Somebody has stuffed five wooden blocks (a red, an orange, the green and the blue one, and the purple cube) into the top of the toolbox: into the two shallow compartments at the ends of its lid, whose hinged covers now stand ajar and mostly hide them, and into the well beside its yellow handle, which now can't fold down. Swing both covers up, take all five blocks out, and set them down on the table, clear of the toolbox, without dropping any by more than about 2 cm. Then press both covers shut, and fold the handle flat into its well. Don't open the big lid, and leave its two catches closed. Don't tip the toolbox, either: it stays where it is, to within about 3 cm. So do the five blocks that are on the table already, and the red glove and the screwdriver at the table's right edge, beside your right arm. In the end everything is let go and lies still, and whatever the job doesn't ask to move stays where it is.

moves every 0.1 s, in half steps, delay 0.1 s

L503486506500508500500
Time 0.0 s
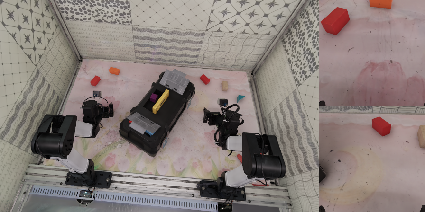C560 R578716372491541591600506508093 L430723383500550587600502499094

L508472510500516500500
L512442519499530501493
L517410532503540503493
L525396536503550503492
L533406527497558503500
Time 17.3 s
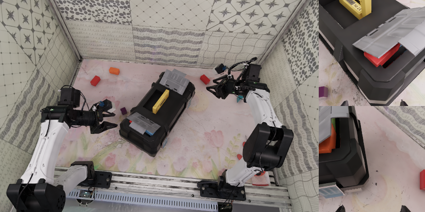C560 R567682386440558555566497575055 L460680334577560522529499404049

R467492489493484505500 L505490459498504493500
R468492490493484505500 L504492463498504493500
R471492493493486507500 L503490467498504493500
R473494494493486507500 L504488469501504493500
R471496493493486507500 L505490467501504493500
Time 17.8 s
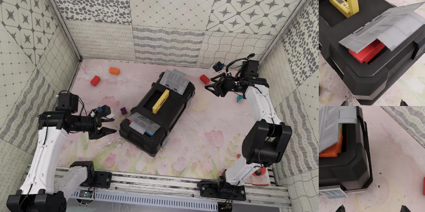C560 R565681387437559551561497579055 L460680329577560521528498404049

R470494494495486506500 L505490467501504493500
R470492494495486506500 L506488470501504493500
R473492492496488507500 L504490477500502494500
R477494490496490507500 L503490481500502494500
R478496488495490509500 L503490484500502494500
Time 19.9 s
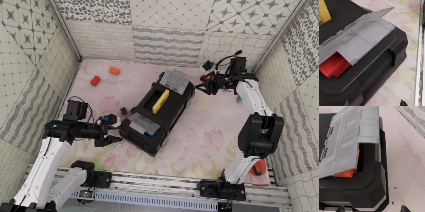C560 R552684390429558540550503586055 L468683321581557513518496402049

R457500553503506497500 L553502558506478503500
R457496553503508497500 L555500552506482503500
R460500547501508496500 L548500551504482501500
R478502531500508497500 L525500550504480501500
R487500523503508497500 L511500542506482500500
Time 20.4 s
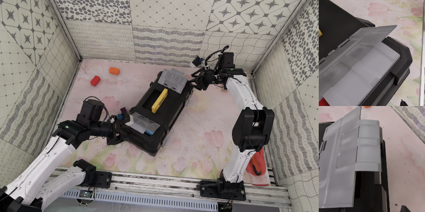C560 R543684396429559539550502587055 L478684324581557514520496402049

R490484508501506499500 L505482537507486501500
R490468496504506498500 L506464535507488501500
R482452481 L512450546507490501500
R474438469 L520438556508492500500
R465432452 L526450564507492501500
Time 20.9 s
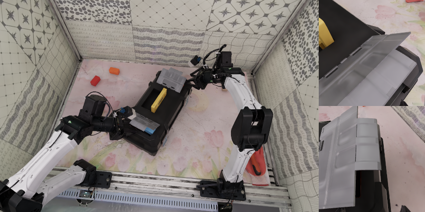C560 R542684397431560540552503585054 L480680329580558517524495403049

R459434441 L530464565506494503500
R461454438 L532478566506494503500
R469474442 L533484570507492501500
R485488454500508497500 L532484566510492498500
R491492465501510499500 L530482565513492498500
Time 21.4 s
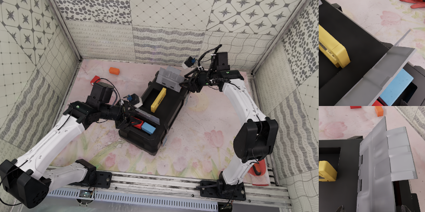C560 R532675385429559538549502587054 L486677338579559515524493403049

R499492480503510497500 L521480551513492498500
R504492490503510497500 L513478539513492498500
R510492501504508498500 L509480529513494498500
R511492502504508498500 L507482525513494498500
R517496505503508494500 L497484521513500501500
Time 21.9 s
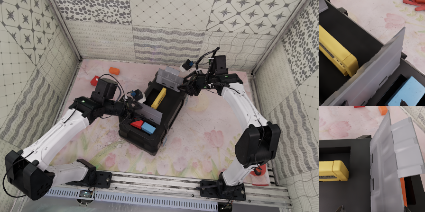C560 R530675381429559538549503587054 L488677342579559516525493403049

R524498506501508490500 L487486518512508505500
R533500508498506487500 L469492507509522511500
R537502509495506485500 L452504494505534515500
R540506515495504482500 L445512480502542518500
R543520515491504481500 L449518467500546518500
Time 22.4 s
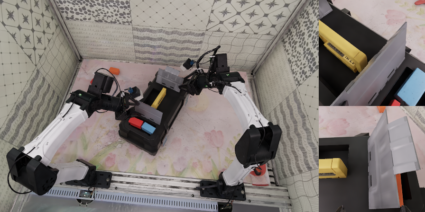C560 R532673381432562539550501586054 L484675345577562513517499401049

R540530512489504482500 L457516461498542514500
R536530508491504483500 L464514462498538511500
R533522505492504485500 L469510466496532510500
R529516507495502488500 L474506472496528507500
R527514508497502489500 L478506477495522506500
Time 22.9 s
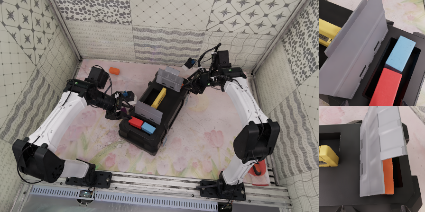C560 R536675383436568536551502586054 L476677342573569497496500400049

R525516509495502490500 L479506478496518504500
R526518510495504490500 L481504480496518504500
R527516511494504489500 L479504481495518506500
R526514510495504490500 L484504485495514506500
R523512510497504492500 L488504486494508503500
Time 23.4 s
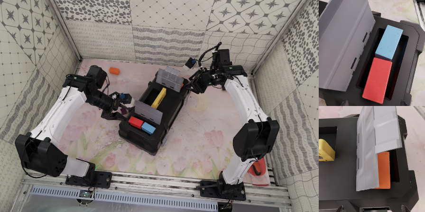C560 R538676383439571535551501586054 L473677340570571490485501401049

R519514506497502492500 L489504488494506503500
R519512506498502493500 L492504490494502503500
R517512508498502493500 L493504493494502503500
R517512508498504496500 L494504495494500503500
R513510506 L496504496
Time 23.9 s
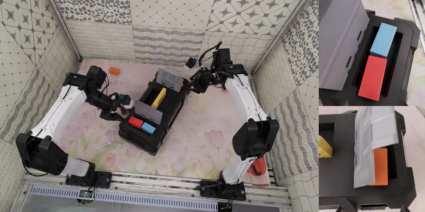C560 R540676383440572534551501586054 L472677339569571487482500402049

R507506504 L497502497
R501504501
hold
hold
hold
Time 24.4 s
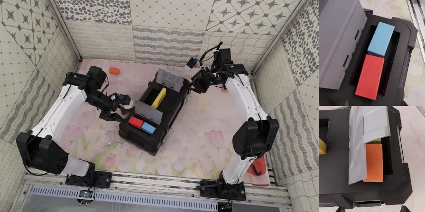C560 R541677384442573535552501585054 L471677339569571486482498402049

hold
R500500508502494504500
R504500517503490508500
R506498532507482517500
R504492541510474525500
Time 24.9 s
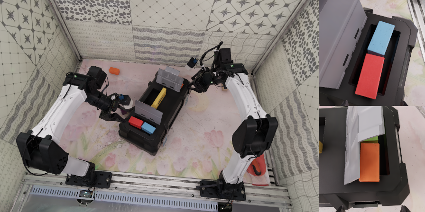C560 R542679386441573534551501586054 L471678339568572486482498402049

R498486544513468533500
R495482541515464537500
R485480532513464536500
R479478524512468532500
R454478515507474525500
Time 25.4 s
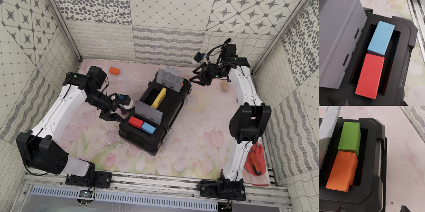C560 R545680398426560530538501592054 L471678339568572486482498402049

R435478512504480520500
R425480508502486515500
R418484504499490513500
R441486500498494511500
R466486502498496509500
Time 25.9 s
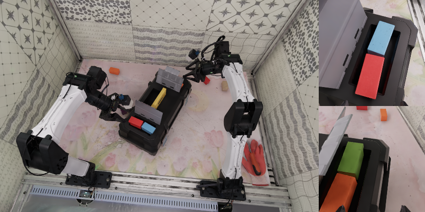C560 R536679402420554525529500596054 L471678339568572486482498402049

R478480488499498507500
R474476472499498507500
R468472452497498506500
R459456438502498507500
R456436436507498507500
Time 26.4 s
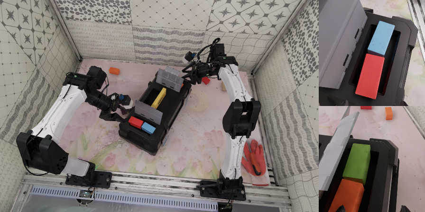C560 R532682399419555522529505596054 L471678339568572486482498402049

R458436436510500507500
R463450445510500504500
R468470449507500504500
R477476469506502503500
R486478482
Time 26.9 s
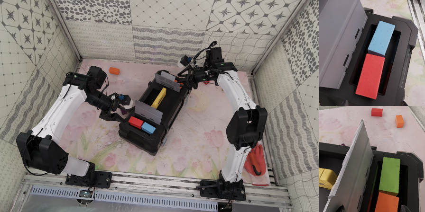C560 R526677388418553522528503596054 L471678339568572486482498402049

R491474492506502503500
R492474490506500503500
R502478491503504497500
R512482492500508492500
R528488496496512483500
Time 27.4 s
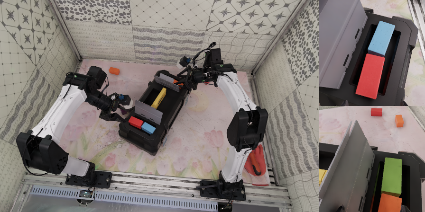C560 R526677388419554524529502596054 L471678339568572486482498402049

R538492497493516478500
R541490499493516478500
R538496499493514478500
R538500499493514481500
R535504500492512482500
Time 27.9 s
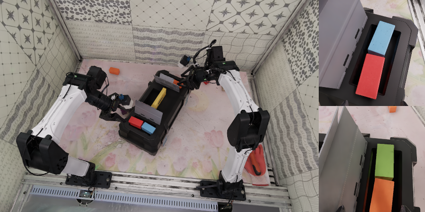C560 R531677388428564527536501593054 L471678339568572486482498402049

R531506498492510485500
R527504500494510486500
R524508503494508489500
R524510503492508488500
R521508503495508490500
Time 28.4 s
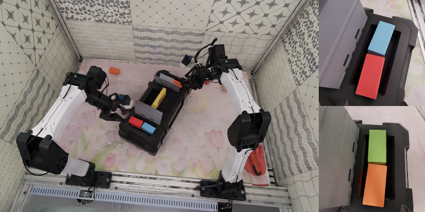C560 R535677388435570529542500591054 L471678339568572486482498402049

R516510503495506493500
R511512502494504495500
R508510500494502497500
R507508501
R506506503
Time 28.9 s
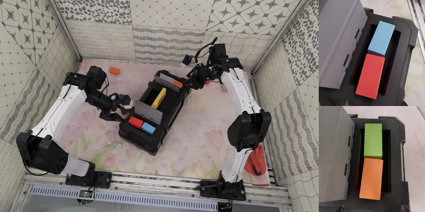C560 R537677388438573530543500590054 L471678339568572486482498402049

R504506504
R501504501
hold
hold
hold
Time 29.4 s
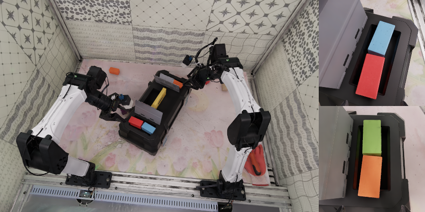C560 R537678389439574529544501590054 L471678339568572486482498402049

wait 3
R490510505 L506508500500508500500
R479522508500502500500 L513516501500516500500
R467536516 L524528500500528500500
R456550519500504500500 L531536498501538499500
R447556520 L541542491503540497500
R449556521500504500500 L543544485504536498500
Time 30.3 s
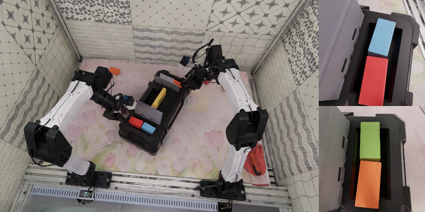C560 R534682390439574530545501589054 L474683340566572477471496404049

R459546522 L539540481506524497500
R467538522 L534540480504514498500
R478524515 L520532483501506499500
R486516509 L512518492
R490512502501502501493 L504508496
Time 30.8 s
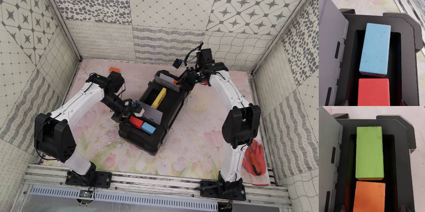C560 R528688394440574531546501589054 L481689338563572470459498409049

R490512499499500501493 L503506494
R490514496499500501490 L503506494501502499492
R490508496500500500493 L503508494501502499492
R494508495500500500486 L501508496501502501485
R497508492496500499489 L500502494500502500489
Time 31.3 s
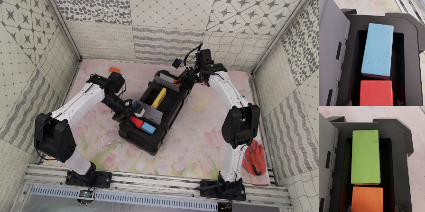C560 R527689395439572533547499588040 L482691338564571470459498409040

R501508487494500497479 L498498496500502500479
R501504490496500499484 L497498494499500501484
R501498496499500499488 L497498494499500501488
R501498496499500499489 L497498494499500501489
R501488496499500499489 L497488494500500500489
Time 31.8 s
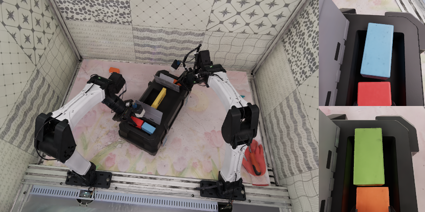C560 R527690394440573532547500588029 L482691338563571470459498409028

R503478497 L498478496503500500490
R501454499 L498456496506500497490
R501430501 L500434500510500495490
R499412510506500503490 L502414504514500494490
R499410510 L503408503514500494490
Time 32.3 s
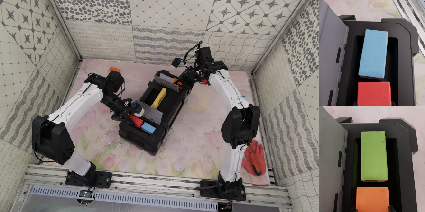C560 R527684393441575530547501588029 L481685337564572472459501409028

R500446506 L501436499508500497490
R500478503 L498466496
L498488496
R498504509 L500494500
R498494511 L502492504
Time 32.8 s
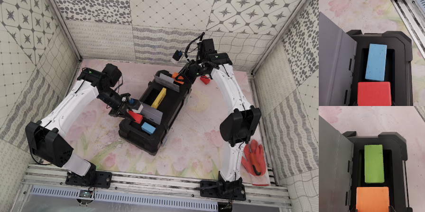C560 R527676392441575530547502588029 L481676337565572475459506409028

R498486511506500503490 L503492506
R498484509507500504490 L503492506
R499488507506500503490 L503496506
R499496504
R500498503
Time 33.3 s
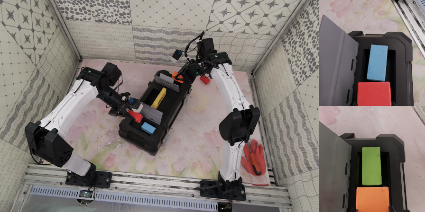C560 R527676394441574531547501588029 L481675337565572476459507409028

hold
hold
hold
hold
hold
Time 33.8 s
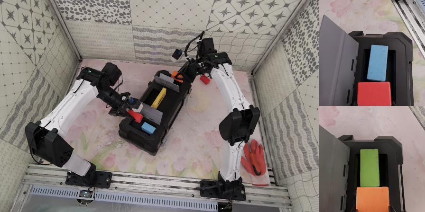C560 R527675394440574532547500588029 L481675337565572476459507409028

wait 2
R500496497
R499496499
R523494499 L478500504499492499490
R545494500 L457498509499486499490
R572494501 L434500511499478499490
R591494498 L418502507497472497490
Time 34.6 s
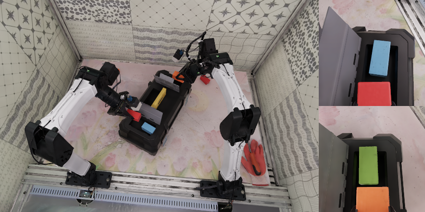C560 R530676395440573532548501588029 L478676340566572479463506407028

R594494491 L415502499497472497490
R559492486501494499490 L442500493497484497490
R554494484500492500490 L449506491497484497490
R560498484500490500490 L447514493497482497490
R573502485500490500490 L435520495497476497490
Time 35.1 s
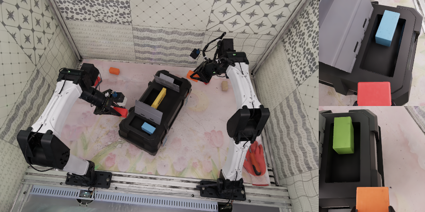C560 R546677396441573533550502587029 L465677343569572490481504402028

R563500490501494499490 L447512496500480497490
R562516494501494499490 L454518494501482496490
R558532493500492500490 L456526495501480496490
R563544492497490500490 L448536498498474496490
R552544493494492500490 L462526501503480497490
